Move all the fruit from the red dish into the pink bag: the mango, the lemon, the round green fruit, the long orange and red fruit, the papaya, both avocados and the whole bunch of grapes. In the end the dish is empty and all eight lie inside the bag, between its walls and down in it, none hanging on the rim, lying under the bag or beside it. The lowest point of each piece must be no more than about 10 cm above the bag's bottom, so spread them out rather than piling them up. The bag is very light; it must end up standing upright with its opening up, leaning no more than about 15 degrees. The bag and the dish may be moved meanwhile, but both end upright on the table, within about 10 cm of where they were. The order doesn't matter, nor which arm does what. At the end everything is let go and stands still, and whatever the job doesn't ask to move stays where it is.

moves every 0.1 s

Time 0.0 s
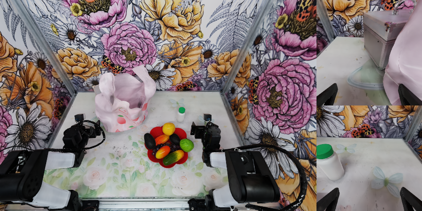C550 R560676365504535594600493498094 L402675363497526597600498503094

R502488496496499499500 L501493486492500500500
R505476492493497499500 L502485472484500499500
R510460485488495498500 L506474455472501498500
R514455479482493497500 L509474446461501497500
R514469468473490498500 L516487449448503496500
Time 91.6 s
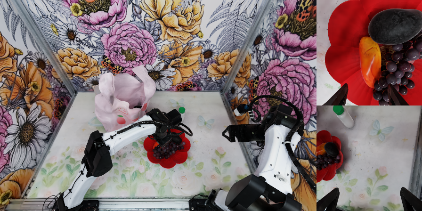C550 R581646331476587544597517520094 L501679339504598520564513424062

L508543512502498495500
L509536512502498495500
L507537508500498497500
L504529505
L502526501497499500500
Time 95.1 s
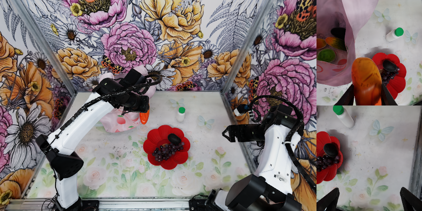C550 R581646331476587544597517520094 L479632358531583546595475481041

L465461562513471477500
L471460554513476480500
L477465547512481483500
L490467532511488487500
L499466519511494489500
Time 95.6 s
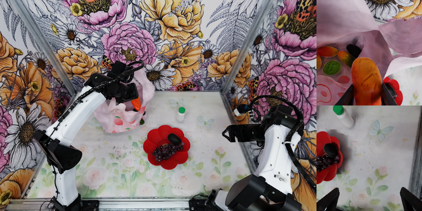C550 R581646331476587544597517520094 L467632374526579556593465506041

L504463510511497491500
L504462506511499492500
L504462505511499492500
L504465505511499493500
L503469504509500494500
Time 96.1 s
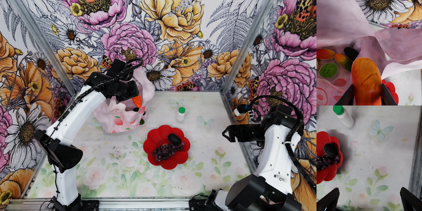C550 R581646331476587544597517520094 L468630376528576559592460507040

L501474502508500495500
L499478500506500497500
L499486497504500498500
L498492497
L498497498
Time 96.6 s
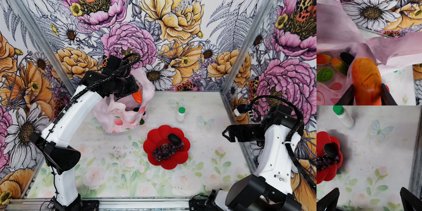C550 R581646331476587544597517520094 L469622377532570564590456503040

L499503499
L500508500
L500509500
L499507500
L500503500
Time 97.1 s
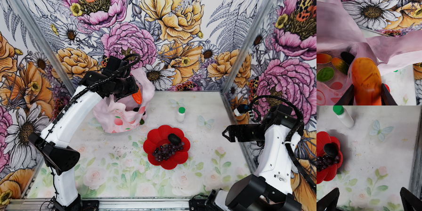C550 R581646331476587544597517520094 L469623376531570564590456504040

hold
hold
L489507506497492498500
L479512512494484495500
L470526518490474492500
L463537524488466489500
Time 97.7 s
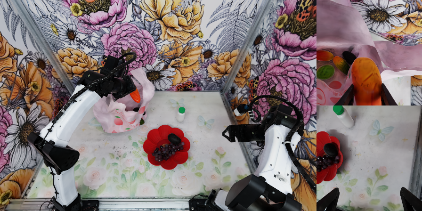C550 R581646331476587544597517520094 L464625379527571565585451519040

L467552524486461488500
L474559523485459486500
L484565522486458485500
L488569521487457485500
L491571519488456485500
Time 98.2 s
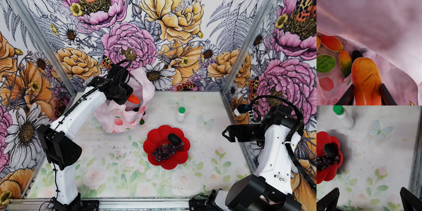C550 R581646331476587544597517520094 L457645385509579560556446563040

L493568519490455485500
L495567518492457487500
L497568517493461489500
L497566514494470493500
L496564511495479496500
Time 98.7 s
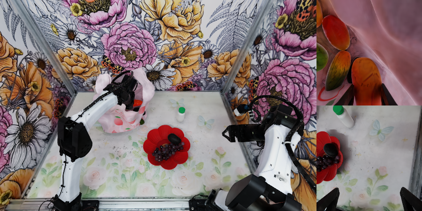C550 R581646331476587544597517520094 L456665392497583555516446583040

L496551507497487499500
L496538505498492501500
L497527504499495502500
L496523503498497502500
L496523500497498503500
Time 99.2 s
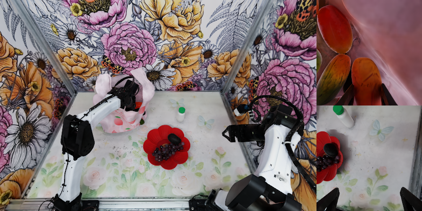C550 R581646331476587544597517520094 L457674394495583555505445583040

L495523499496499504500
L496523497495499504514
L495523497495499504511
L495523496495499504506
L495523496494499504500
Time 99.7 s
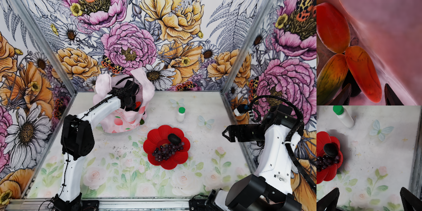C550 R581646331476587544597517520094 L457674395496583556505444583052

L495523495494499504500
L496522495494499504500
L496519495495499504500
L496512495496499503500
L497504497
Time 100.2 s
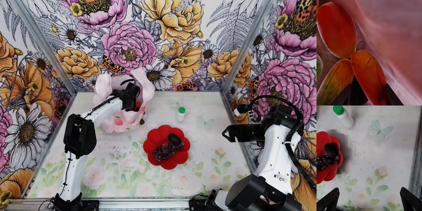C550 R581646331476587544597517520094 L456680394493585553506448585052

L498500498
hold
hold
hold
hold
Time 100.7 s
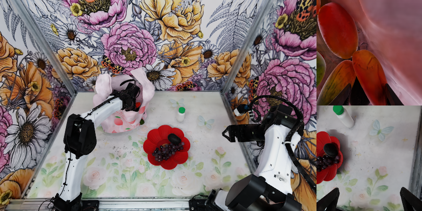C550 R581646331476587544597517520094 L456680393492585552506449586052

L501498501
L501498501
L501498501
L501498501
L501498501
L501498501
L501499501
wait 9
L501485494500502500500
L501470486
L500445478499510503500
L500420472499518504500
L503404474501530508500
L504404476501539511500
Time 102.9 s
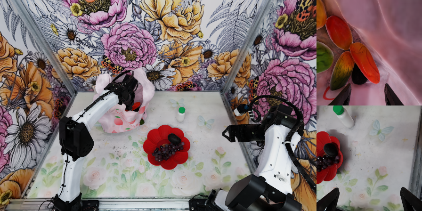C550 R581646331476587544597517520094 L456660390496584554521448583052

L506420472502545515500
L508438467502548519500
L510452463504549522517
L515449465509549522517
L519446464513550521510
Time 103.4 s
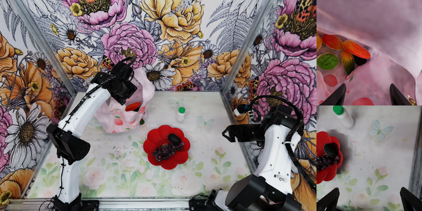C550 R581646331476587544597517520094 L459641384508582557566453559068

L521446464515550521500
L523458462513550521500
L525471461511549522500
L528486459508549523500
L530494456506550524500
